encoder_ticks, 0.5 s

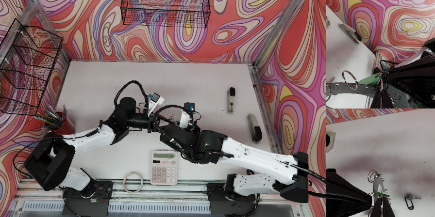R joints 71 72 66 -51 44 60, 209 -72 240, 78 13 -62, 2 -98 -19, 2. L joints -38 85 41 34 54 -42, 216 -39 222, -5 -99 -11, -62 -5 78, 2. Camera -123 -5 932, 50 0 -87, 1 -100 1
2852,2864,2796,1472,2546,2736,2,1618,3012,2509,2430,2665,1564,2

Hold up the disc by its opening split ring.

2856,2861,2799,1472,2552,2737,0,1622,3021,2525,2407,2680,1631,0
